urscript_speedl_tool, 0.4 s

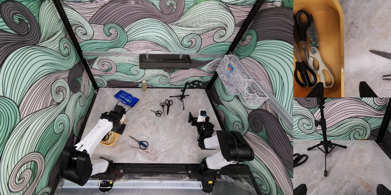R 386 768 485, 6 12 99, 100 -4 -6, 89. L -186 781 361, -5 98 21, 95 12 -30, 44. Camera 893, 1 77 64, 100 -1 0

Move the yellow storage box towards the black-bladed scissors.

speedl(in_tool([0.000, 0.000, 0.000, 0.00, 0.00, 0.00]), a=5) # right
rq_move(0) # right
speedl(in_tool([-0.002, 0.003, 0.097, 0.00, -0.01, 0.00]), a=5) # left
rq_move(127) # left
